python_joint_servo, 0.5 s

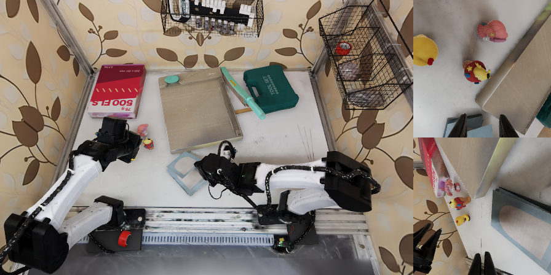R joints 70 73 32 3 18 107, 162 7 121, 54 60 -59, -44 -39 -81, 1. L joints -18 55 38 -39 0 -79, 245 225 140, 55 -18 -82, 71 -42 57, 29. Camera -185 -30 919, 50 0 -87, -3 -100 -2
right.servo_j([1.226, 1.282, 0.551, 0.050, 0.316, 1.870])
right.gripper.move(0.001)
left.servo_j([-0.312, 0.965, 0.669, -0.688, 0.008, -1.377])
left.gripper.move(0.029)

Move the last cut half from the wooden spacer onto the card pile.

right.servo_j([1.223, 1.272, 0.539, 0.062, 0.314, 1.868])
right.gripper.move(0.000)
left.gripper.move(0.030)
